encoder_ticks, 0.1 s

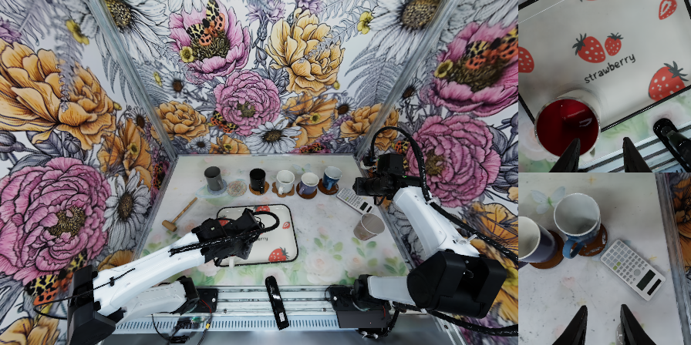R joints -10 81 70 -46 -3 -5, 358 -359 197, 55 -4 -83, -8 -100 0, 32. L joints -56 67 54 -59 -9 -32, 155 114 139, 30 -16 -94, -39 -92 3, 39. Camera -65 58 794, 65 -1 -76, -1 -100 0
1932,2964,2843,1526,2009,1989,32,1408,2811,2660,1373,1947,1682,39

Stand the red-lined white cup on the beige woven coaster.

1932,2964,2843,1526,2009,1989,32,1406,2834,2648,1368,1939,1670,40
